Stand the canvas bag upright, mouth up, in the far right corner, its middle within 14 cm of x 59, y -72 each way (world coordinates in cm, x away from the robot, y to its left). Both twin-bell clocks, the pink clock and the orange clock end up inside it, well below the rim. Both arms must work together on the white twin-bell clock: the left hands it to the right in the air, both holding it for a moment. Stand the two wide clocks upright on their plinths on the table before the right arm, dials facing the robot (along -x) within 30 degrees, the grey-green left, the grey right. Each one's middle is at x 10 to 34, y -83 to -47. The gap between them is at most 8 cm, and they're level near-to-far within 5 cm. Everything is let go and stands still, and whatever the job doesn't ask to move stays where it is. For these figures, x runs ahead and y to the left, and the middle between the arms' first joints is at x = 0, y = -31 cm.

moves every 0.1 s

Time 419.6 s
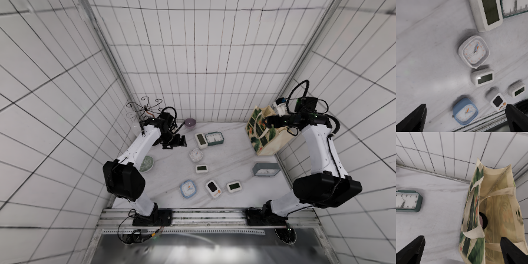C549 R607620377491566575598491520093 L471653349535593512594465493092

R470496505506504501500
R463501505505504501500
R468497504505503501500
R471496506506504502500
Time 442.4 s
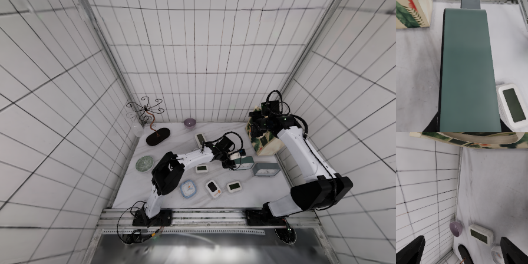C549 R579628374496573569510569428093 L558673331569573498501496400042

L492541490493502509490
L492543490493502508490
L492544490493502508490
L493544491493502508490
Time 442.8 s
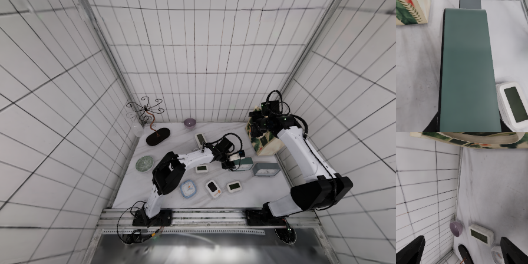C549 R579628374496572569510569428093 L557675330568573498501496400042

L493540491493502508490
L494536491493501507490
L493533491493501507490
L493532491493501507490
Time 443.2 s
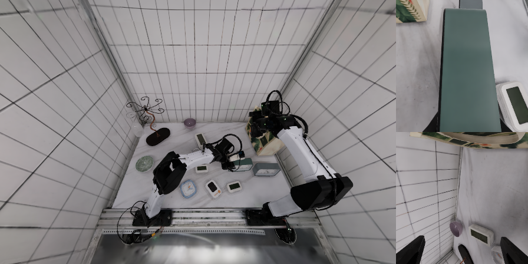C549 R579628374496572569510569428093 L557677330568573498501496400042

L493532491493501508490
L493532491493501508490
L493529491493501507490
L493520491495501506490
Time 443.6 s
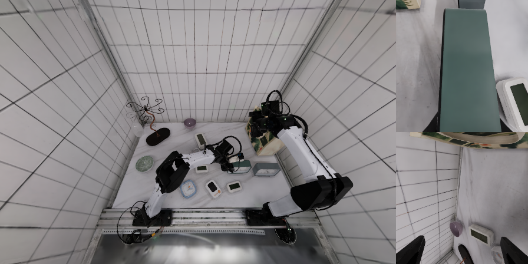C549 R579628374496572569510569428093 L557683330565576495501493400042

L495508493497501503490
L498500496
L500498498
L500498498
